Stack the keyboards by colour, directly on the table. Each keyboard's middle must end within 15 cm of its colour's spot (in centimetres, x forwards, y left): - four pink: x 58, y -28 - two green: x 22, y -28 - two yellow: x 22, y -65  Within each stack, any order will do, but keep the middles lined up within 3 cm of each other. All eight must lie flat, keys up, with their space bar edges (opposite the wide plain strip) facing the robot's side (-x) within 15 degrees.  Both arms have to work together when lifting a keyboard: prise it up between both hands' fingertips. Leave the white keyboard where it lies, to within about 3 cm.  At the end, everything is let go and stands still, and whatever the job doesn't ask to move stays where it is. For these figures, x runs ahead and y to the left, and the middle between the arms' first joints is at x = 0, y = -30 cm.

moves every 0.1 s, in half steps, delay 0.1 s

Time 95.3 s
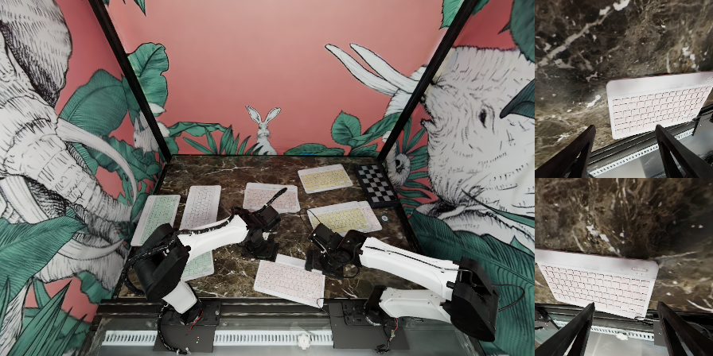C550 R547706315479598504596522481080 L501706326522597493595477477078

R506518487506510499500 L496522481
R507520485506508499500 L492526479
R506518487507506500500 L492524479
R504518490507506500500 L493522481499498502500
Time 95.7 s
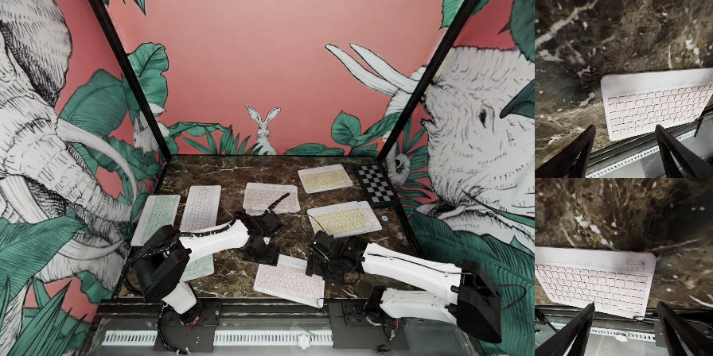C550 R548708312479598504595521478080 L502708323522597494595477477078

R503516492507506500500 L495520482
R504516493506506499500 L494520484
R503514495507506500500 L492518483
R504512498507504500500 L491516485
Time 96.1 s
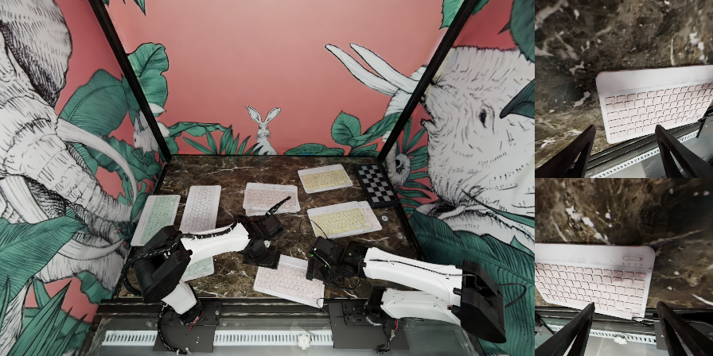C550 R548709309480598505595521477080 L503710322522597494594477477078

R503510502507504500500 L490512489
R504506505 L491510492
R503506507 L488510492
R504506505 L488510492
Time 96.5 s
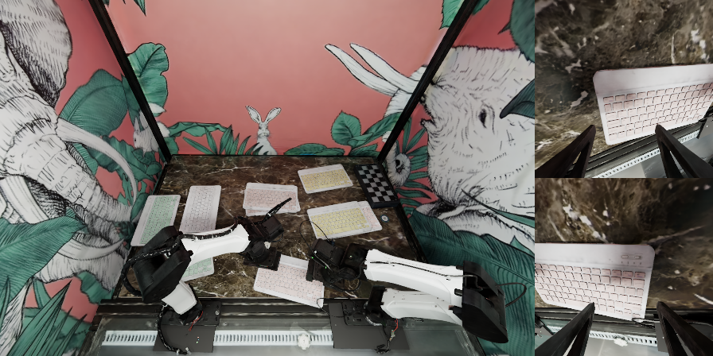C550 R548710309479598506595522476080 L503710321523597494594476477078

R502506504 L487510491
R503506502 L488508492
L493504496
hold
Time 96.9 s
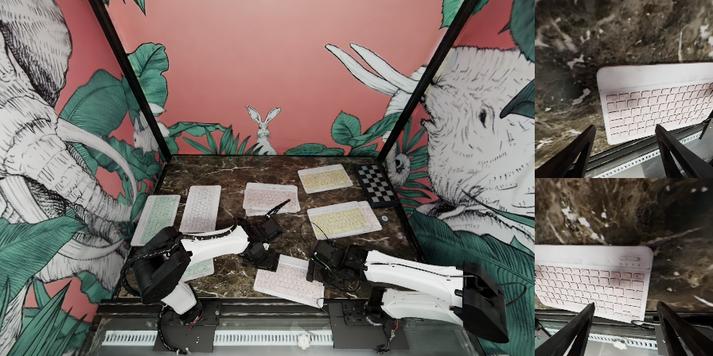C550 R548711309480598508595522476080 L502711320522597493595477478078

hold
hold
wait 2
R494512501499498502500 L506514499503502499500
R490520501500500504500 L512522500
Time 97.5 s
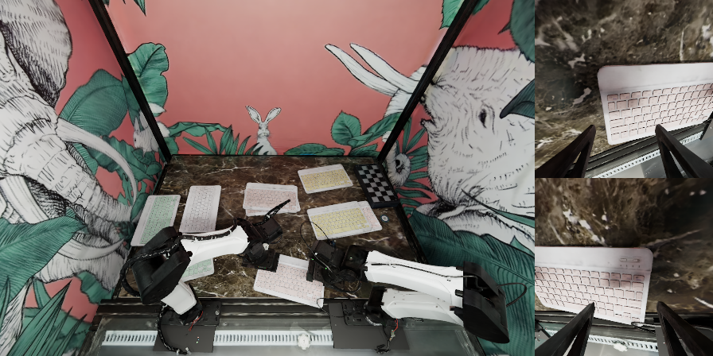C550 R548711310480597509594522476080 L502711320521597494595478478078

R489522502 L513526501504500498500
R492522502 L510526504
R493520500499498502500 L503530502499498502500
R497520498 L500530500
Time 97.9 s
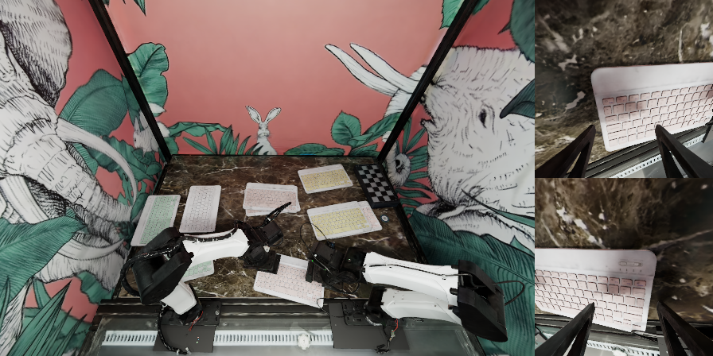C550 R548714310479597510594523476080 L503713320523597496594476477078

R499518497497498498500 L500528500
R500516496 L499526497495500504500
R495512497 L504520498
R489508498 L509516496
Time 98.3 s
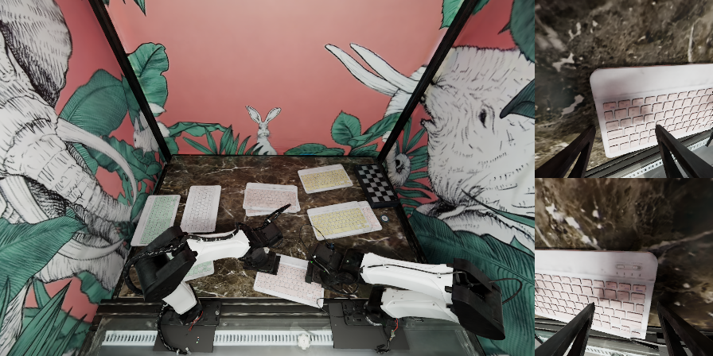C550 R548716310479597510594523476080 L503716320522597495595477478078

R491508499 L509512496
R491508499 L508510498
R491506499 L507508500
R491506499 L507508500
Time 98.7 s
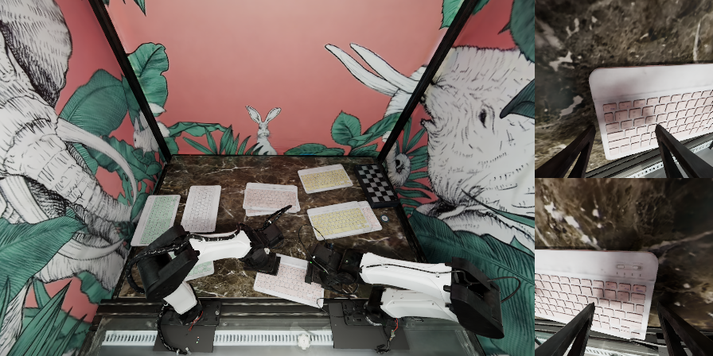C550 R548716310480598510595522476080 L503717319521598495595478478078

R491506499 L508508498
R491506499 L508508498
R491506499 L507508500
R491506499 L507508500
R491506499 L507508500
R491506499 L507508500
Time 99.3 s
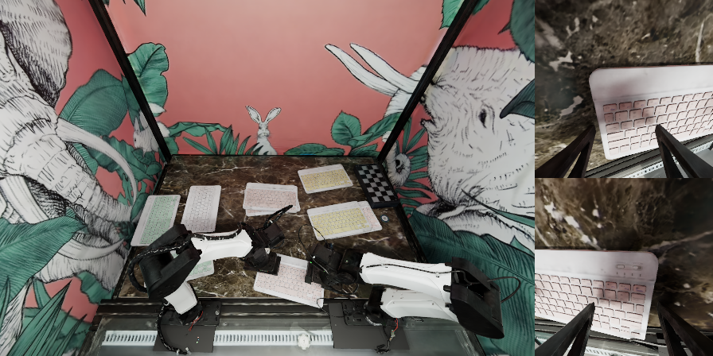C550 R548716310480598510595522476080 L503717319520598495595479478078

R491506499 L507508500
R491506499 L507508500
R491506499 L507508500
R483504501498500503500 L515506498500502496500
R476502504498500506500 L524504499500504493500
R467502507499500509500 L532502499499504490500
R457500511500498514500 L539502499499504487500
R449488513503498518500 L540492500498504485500
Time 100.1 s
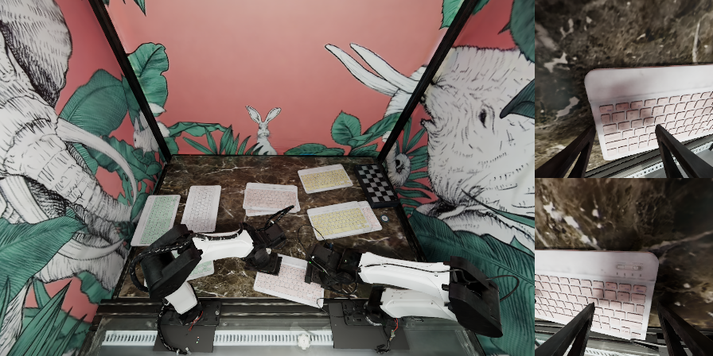C550 R548716310481598509595521476080 L504717319520598495595479478078

R444476517505498522500 L542482501499504483500
R445462515504498524500 L539466499499504483500
R448448514502496523500 L539452499497504482500
R448436514500492519500 L536434499496506481500
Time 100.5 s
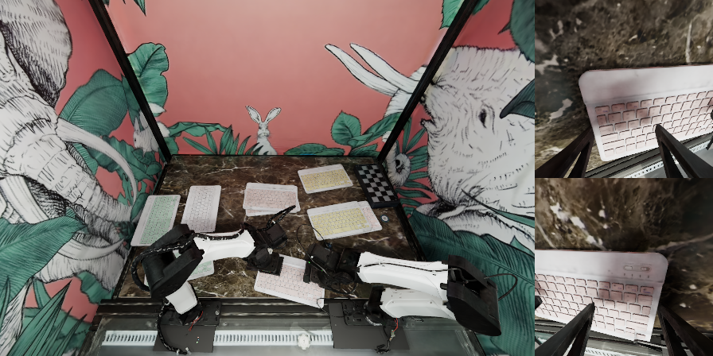C550 R547716310480597510595522476080 L505716319521598495595479477078

R450430518498488518500 L531420500496508481500
R446428532499486521500 L529426511493506481500
R443430544502484523500 L528436523493506481500
R430434565508484529500 L530444538497506479500
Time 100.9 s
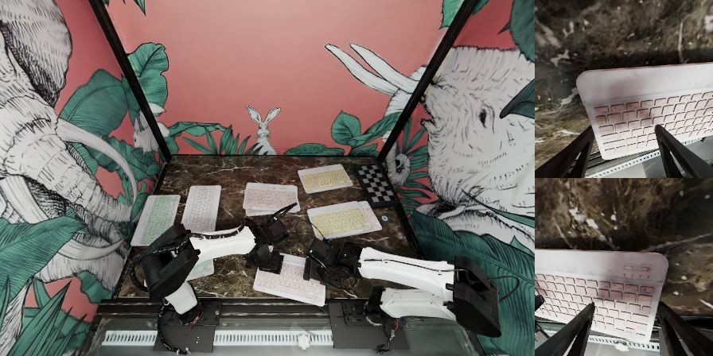C550 R546710311481598507596520478080 L504711319518598492596481478078

R417438578513482535500 L531452544498506477500
R418446569513484535500 L535460534501508477500
R418452576513482535500 L535466541501508477500
R416454587515482536500 L535470549502508475500
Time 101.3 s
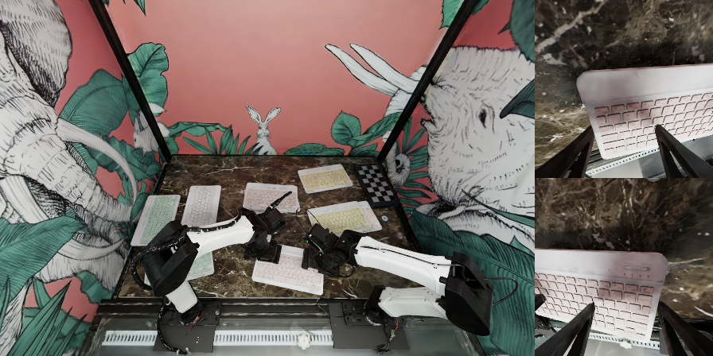C550 R545706319480598507596521481080 L503708326518598491596481480078

R415458600513482535500 L533472564502506475500
R414458609514480537500 L532472573502504475500
R420460610512480534500 L529470578502504475500
R428464609508478531500 L525472580501504477500
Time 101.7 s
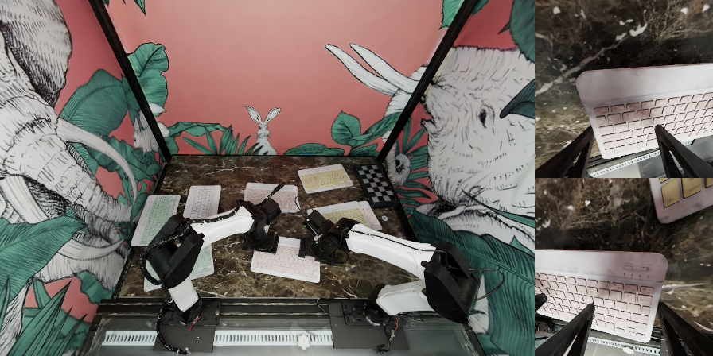C550 R543706329479597507596522483080 L500708335518598492597481483078

R431468608505478529500 L523474583499504476500
R433472605502478527500 L521474587498504477500
R438472574502480527500 L526474559500506478500
R440474571500480526500 L524474556500506478500
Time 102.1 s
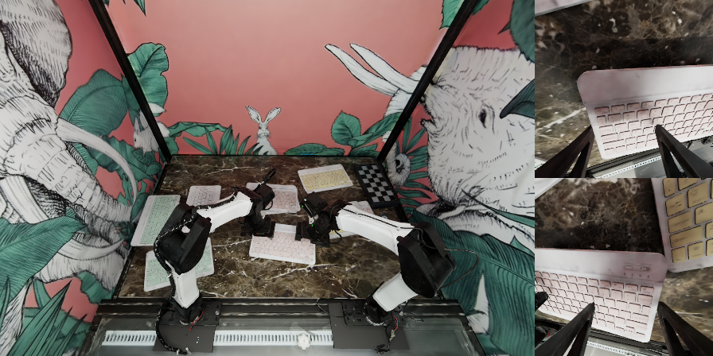C550 R540706344477597505596524486080 L498708349519598492597480488078

R441474574500480526500 L523474557500504478500
R441476569500482526500 L525476554500504478500
R440476576502484527500 L524478563501502479500
R440476576500482526500 L520476565500502481500
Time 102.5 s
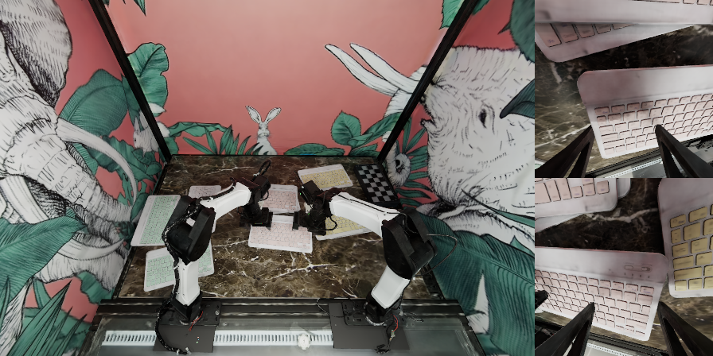C550 R538706354476597503596524490080 L496708358519598492597480490078

R444478566498484525500 L523476553500502481500
R440480571497484527500 L521478561501502479500
R439480570496484526500 L520478562500502481500
R443482556496486526500 L523478550500502481500
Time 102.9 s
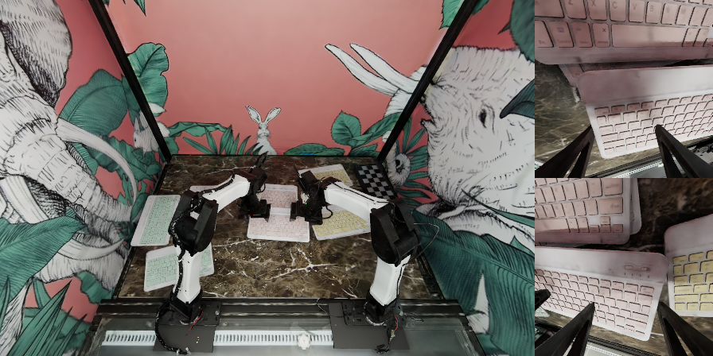C550 R536705365475597502597525492080 L494708368519598493598480494078

R443484559497486527500 L523478553500502481500
R442482553494484527500 L523478550500502481500
R441482567496484526500 L522478562500502481500
R438484567496484528500 L521480563501500479500
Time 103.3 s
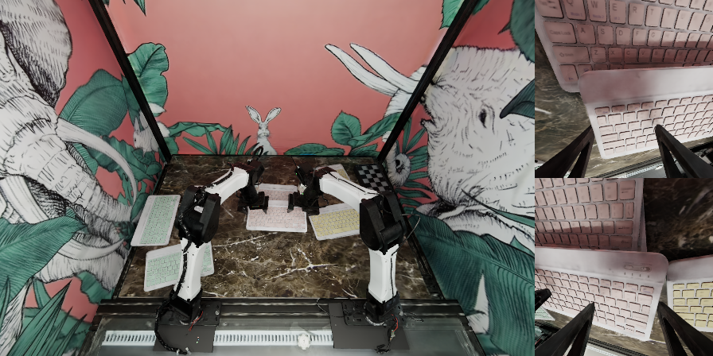C550 R535705376475597501597525494080 L492708377520598493598480497078

R441486552494484527500 L523480553500502481500
R442486543493486526500 L525478547500502481500
R442488539493486526500 L526478541500502481500
R442488534493486526500 L527480539500502481500
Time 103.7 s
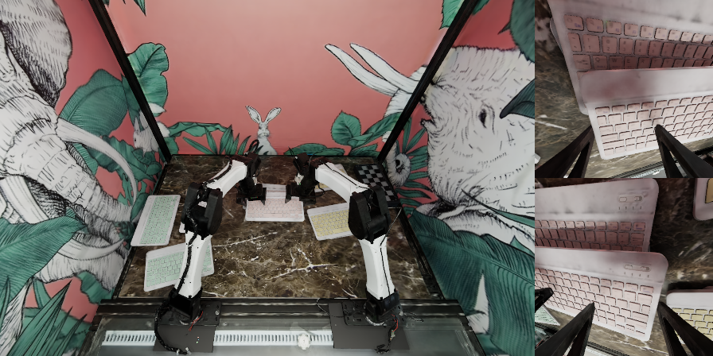C550 R533705387474596501596526497080 L490708387520598495598480500078

R443490530493486526500 L528480534499504483500
R444490524493486526500 L530480531499504483500
R443492518491488525500 L530480527500504481500
R443492516490488527500 L528480523500504481500
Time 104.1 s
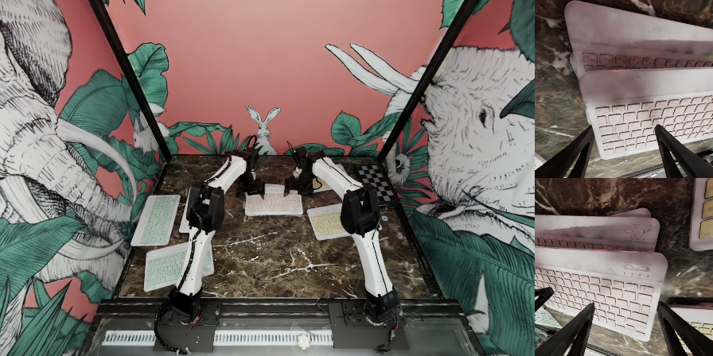C550 R532705395473596501596527498080 L489708394520598495598480502078

R443494511491488525500 L529482521500504481500
R447494509491488525500 L529482521500504481500
R451496502489490524500 L530484517501506484500
R454496501490490522500 L529482514501506484500
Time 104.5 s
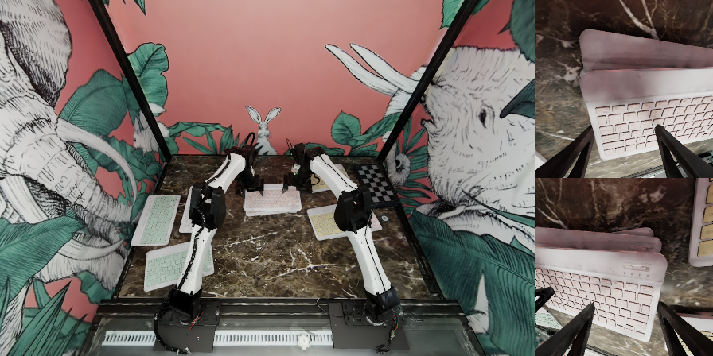C550 R530704400473596501596527499080 L488708398520598496598480504078

R445486515502490527500 L536478525509506482500
R437476531513490532500 L540474537517506480500
R436478533517490532500 L542474539521506478500
R434484536520490532500 L542474539526506478500
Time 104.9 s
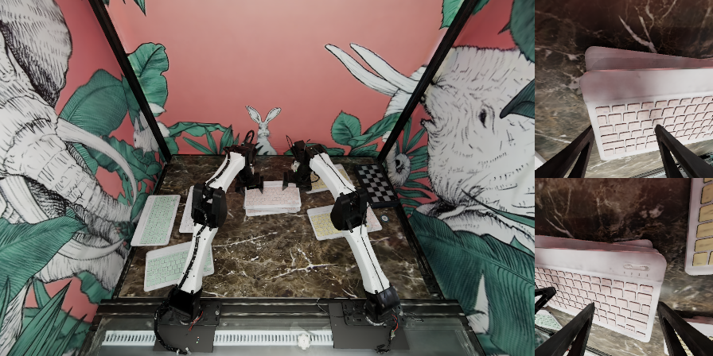C550 R530704403472596503596528500080 L488708401521598498598479504078

R447506520512490526500 L534494524516506482500
R455512504505492522500 L528502508509506487500
R459500498503492521500 L525488506509506487500
R466484497504492519500 L518488502506506490500
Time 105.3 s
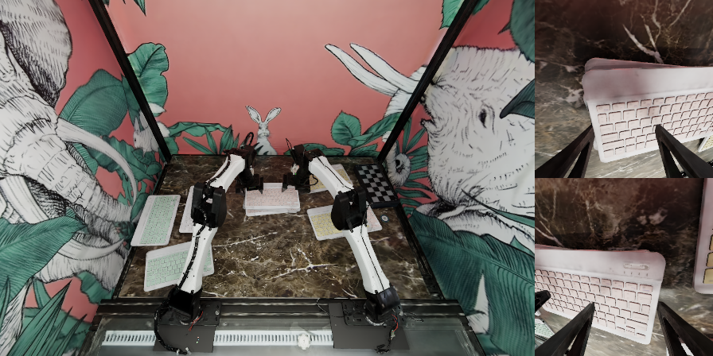C550 R530712405472596503596528499080 L488713403522598500598478504078

R469472500505494518500 L514488497504506493500
R475476498502494515500 L508488495502506494500
R476476497503494514500 L508488495502506494500
R481478497501494513500 L502490494500504496500
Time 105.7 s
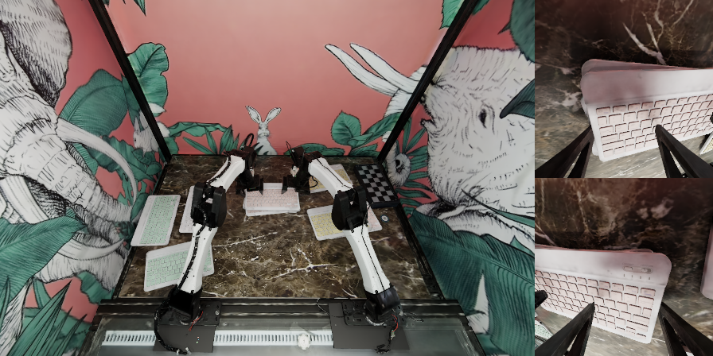C550 R530713404471596502596529499080 L488714403522598500598478504078

R488480497500496512500 L497490493
R493482496499496509500 L494492491499504497500
R498484496499496509500 L488494490498504499500
R503486495498498506500 L483496489497502501500
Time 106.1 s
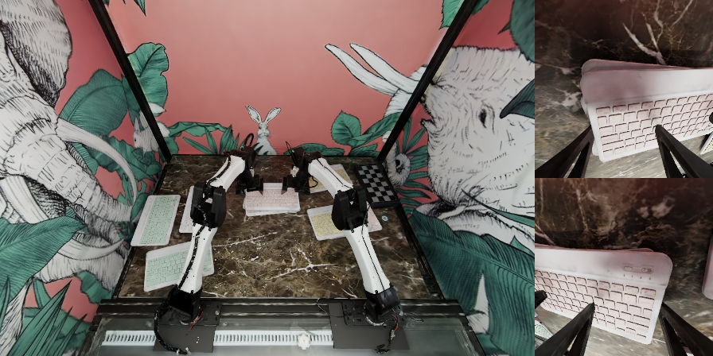C550 R530714404471596502596529499080 L488714403522598501597478504078

R503484495498498506500 L486496489
R502478501500498507500 L488496490
R500474504502498508500 L488496490
R498472503504496509500 L488496490
